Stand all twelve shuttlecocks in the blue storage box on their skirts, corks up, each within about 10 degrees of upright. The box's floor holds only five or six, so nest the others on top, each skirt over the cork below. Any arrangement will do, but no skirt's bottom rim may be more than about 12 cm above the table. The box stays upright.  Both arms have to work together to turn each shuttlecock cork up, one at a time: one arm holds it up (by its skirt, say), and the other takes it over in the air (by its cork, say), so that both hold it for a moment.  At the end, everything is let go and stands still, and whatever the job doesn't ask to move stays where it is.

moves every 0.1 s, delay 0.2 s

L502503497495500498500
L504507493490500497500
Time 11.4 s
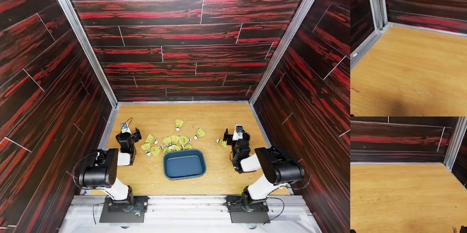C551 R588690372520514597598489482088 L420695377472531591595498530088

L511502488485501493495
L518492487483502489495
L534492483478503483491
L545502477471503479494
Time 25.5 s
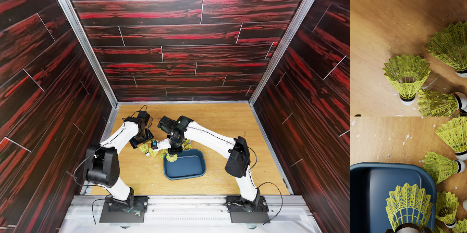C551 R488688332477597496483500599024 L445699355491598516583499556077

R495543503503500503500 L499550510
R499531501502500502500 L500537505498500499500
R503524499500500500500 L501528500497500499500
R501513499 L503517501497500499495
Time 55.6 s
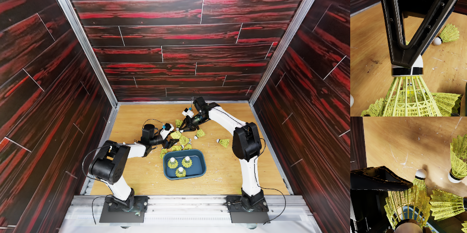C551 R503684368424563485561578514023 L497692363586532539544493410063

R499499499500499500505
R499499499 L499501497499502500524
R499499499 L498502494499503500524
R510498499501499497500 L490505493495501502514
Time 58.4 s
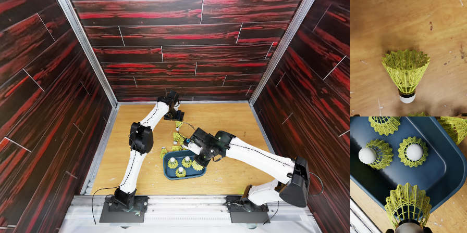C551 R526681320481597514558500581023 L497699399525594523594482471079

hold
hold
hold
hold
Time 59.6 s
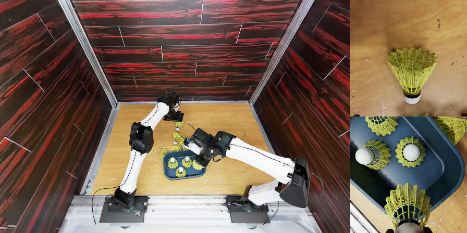C551 R526681321481597515559499581023 L496700399523595523595484472079

L500496500
R494506505503500502500 L505502508504498499500
R488513509506500504500 L509509515507497498500
R487530509506500505500 L512523517507496498500
R488541509506500505500 L515534516505496498500
R491546505504500504500 L517538514503498499500
R492543504503499503500 L516543513501500499500
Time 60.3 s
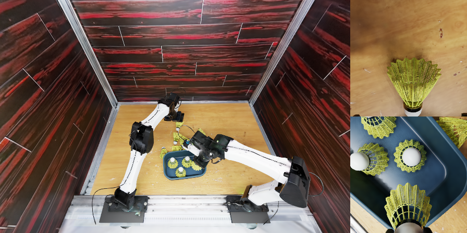C551 R525691321480597516559499581023 L498704402524593528595483474079

R495533502501499501500 L509549506497501502500
R500527499499499498500 L504548501494501503500
R500515499 L502534499495501502495
R499508500 L503521500497501501495
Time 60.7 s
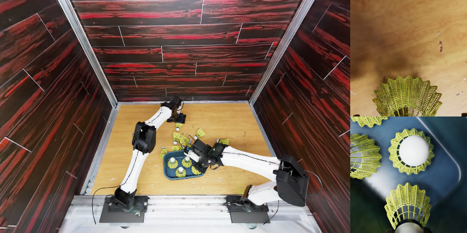C551 R526704321480597516559499580023 L501713405524593528595483474079

R497504501 L503514501498500501492
R498504501 L502514501499500501492
R499504500 L502515500498500501492
R499504499 L502517499498501501492
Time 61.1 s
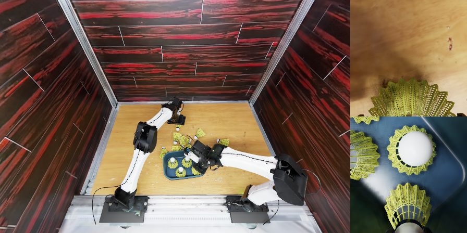C551 R526705321480597516559499580023 L501714405524593528595483474069

R499504499 L501517498497501501492
R499502500 L501513498498501501492
L501505500499500500492
L502498501501500500492
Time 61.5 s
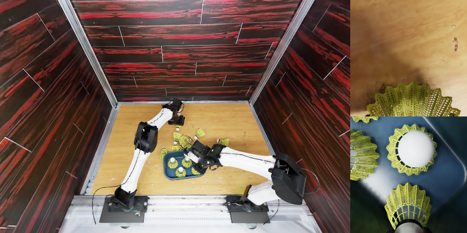C551 R526706321481597515559499580023 L501719404523594526595484474057

L501495501501500500492
L500497500500500500492
L500498500500500500495
L499498500500500500495
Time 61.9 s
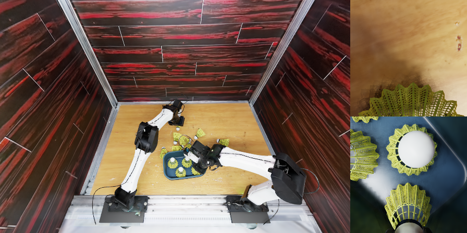C551 R526706321481597516559499581023 L502719405523594526595484474053

R500500500500500500525 L496493493497500501506
R500500500500500500525 L493485486494499501500
R505492498500498497515 L492467478491498499500
R510484496501497495500 L491451473489496497500
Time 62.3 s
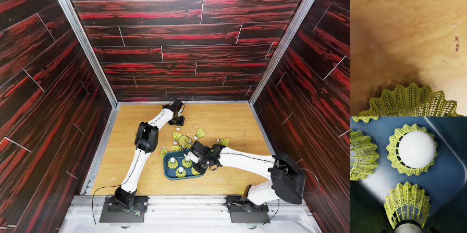C551 R526706321482597515559498581047 L501719404522594524595484474053

R507468502507490495516 L498432462483492489500
R503454509513485497516 L506417453478487481500
R492444522524477500509 L514415444471482474500
R485441531533471501500 L518421438464478469500
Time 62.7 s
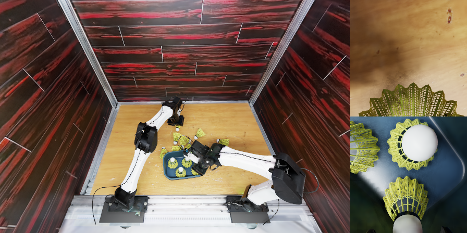C551 R526701321484597518553493585063 L502707396527596512595476482053

R485446533538468497500 L518443439461477469500
R485449535540468494500 L518461443460478470500
R483448537543470493500 L510484445464483479500
R481445539545472493500 L503497450469487486500
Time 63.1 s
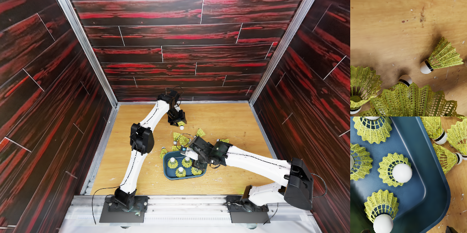C551 R522688328476589539525466591063 L507690380550586491586451513053

R479449540547476491500 L501495468481492491500
R480457540548479489500 L501488484491495493500
R484470536546484486500 L501481496498497494500
R487475535544487484500 L500481497500498495500
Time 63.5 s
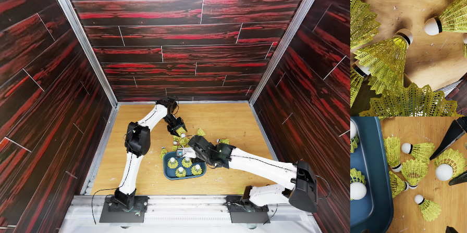C551 R516677339469570564495431572063 L508694368558578475580452535053

R490486527534491486500 L498482496499498496500
R493497520524495488500 L498483496499498496500
R496497513515498494500 L498485496499499496500
R498493509509500499500 L498491496
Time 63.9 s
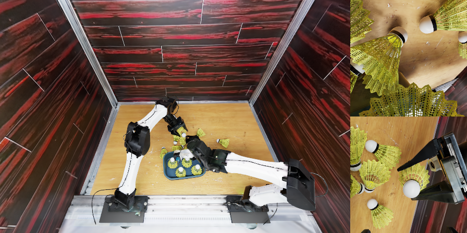C551 R513677346470553579471416545063 L509692368560576476578449535053

R499488506506501502500 L498499497
R500489504505501503500 L499504497
R501491504504502503500 L499504497
R501492503503502503500 L499503499
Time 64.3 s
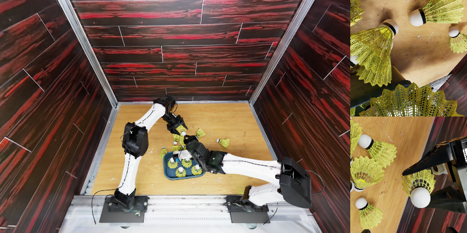C551 R512678347470550582467414540063 L508688368563574476577447536053

R502494502502502502500 L500503499
R502496501 L500503500
R502498500 L500503501
R501498500 L500503501
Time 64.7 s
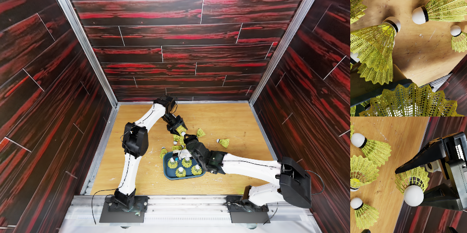C551 R512676348470547583469413538063 L508689367562574476577447536053

L500503501
R500498500 L500503501
R500498500 L500503501
R500498500 L500503501
L500503501
L500503501
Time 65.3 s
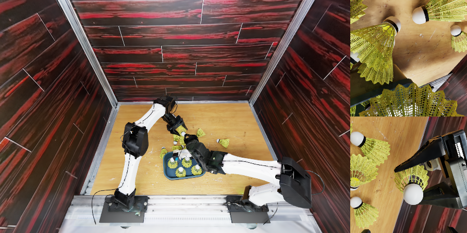C551 R512676348471547583469413538063 L508689367562574476577447536053

L500503501
L500502501
L500502501
hold
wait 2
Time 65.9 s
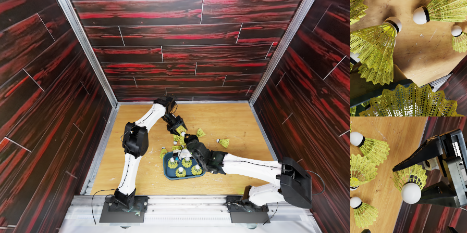C551 R512676348471547583470413538063 L508689367562574475577448537053

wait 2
R492500508501498502500
R484500516501496503500
R477507529501496503500
R474514539500496501500
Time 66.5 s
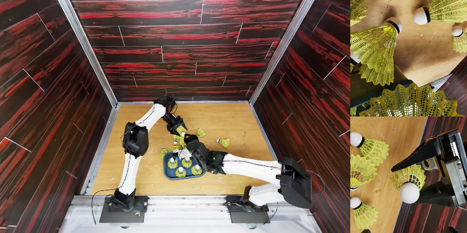C551 R511676349469546583471412538063 L508689367562574475577448536053

R480516535500498500495
R488515526499499499495
R492507514500499500490
R492502508501498500490
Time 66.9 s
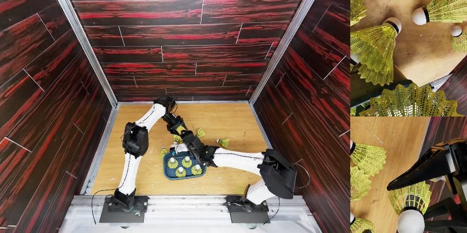C551 R509683359472548583470413540059 L508689368562574476577447536053

R492499505501498500490
R492499504501498500490
R493500504500498500490
R493502503500498500490
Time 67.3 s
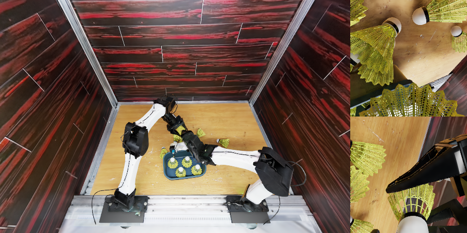C551 R508682361472548583471413540044 L508689368562574476577447536053

R495502503500498500490
R497501502500499500490
R498499501500499500490
R499499500500500500490
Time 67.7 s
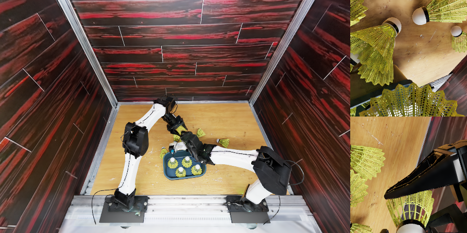C551 R507683361471548583470413539029 L508689368562574476577447536053

R500500500500500500490
R500501500500500500490
R501501500500500500490
R500501500500500500495
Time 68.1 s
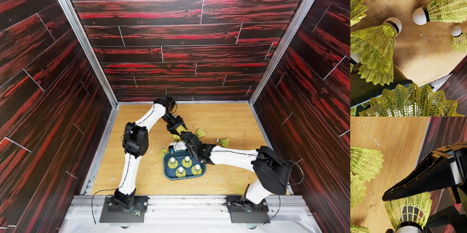C551 R506683361470547583470413539024 L508689368562574475577448536053

R500501500500500499495
R500501500500500500495
R501500500500500500505
L498500498500500501534
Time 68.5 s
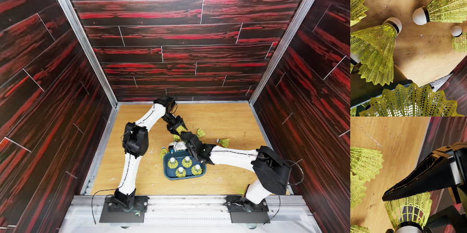C551 R506683361470547583470413539024 L508689368562574476577448536053

L496499496499501501534
R511510488491499497500 L489495497500502502519
R522519477483498495500 L484491498501504503500
R540516460473499494500 L482487505511510503495
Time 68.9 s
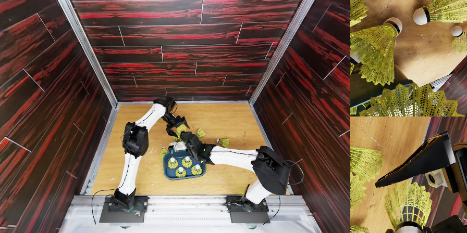C551 R506683361470548582469413540024 L507689367562575475578448536086

R556508448467501494500 L483487510520516502495
R566501439464504495500 L489498509529525503493
R571502434461507494500 L495504508537532504500
R566503433458509495500 L499507506540537506500
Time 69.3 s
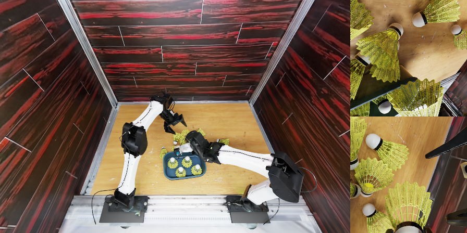C551 R518682351470566569468425558024 L503686370558579479581445519079

R560501434457512496500 L500504504543539506500
R545502436455513497500 L505498502544542506500
R533504436453514497500 L505495502543542506500
R521506439452515497500 L505495506543542507500
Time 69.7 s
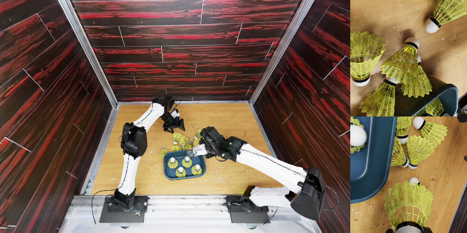C551 R533678337475585546475449582024 L501693370547588487583452472077

R514508442451516496500 L504498507542542508500
R509508456460514496500 L504499506540542510500
R506505469470511496500 L504497507540542511500
R507502477480507497500 L505496506538541511500
